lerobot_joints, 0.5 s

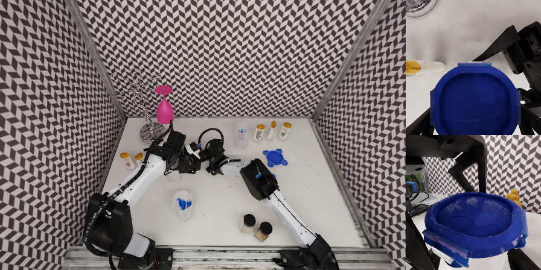R joints 40 163 118 61 -74 14, 361 205 95, -41 91 8, 91 41 3, 74. L joints -21 85 66 -47 -13 -15, 340 219 137, 45 6 -89, -3 -100 -8, 93. Camera -112 75 887, 63 2 -78, 1 -100 -2
{"right_j1.pos": 39.6, "right_j2.pos": 162.9, "right_j3.pos": 118.1, "right_j4.pos": 61.0, "right_j5.pos": -74.3, "right_j6.pos": 13.8, "right_grip.pos": 79, "left_j1.pos": -20.7, "left_j2.pos": 84.9, "left_j3.pos": 66.3, "left_j4.pos": -46.5, "left_j5.pos": -12.5, "left_j6.pos": -14.9, "left_grip.pos": 99}

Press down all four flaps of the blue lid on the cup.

{"right_j1.pos": 39.7, "right_j2.pos": 163.1, "right_j3.pos": 118.2, "right_j4.pos": 61.3, "right_j5.pos": -75.0, "right_j6.pos": 14.0, "right_grip.pos": 72, "left_j1.pos": -14.6, "left_j2.pos": 80.7, "left_j3.pos": 72.9, "left_j4.pos": -54.9, "left_j5.pos": -0.1, "left_j6.pos": -12.5, "left_grip.pos": 100}
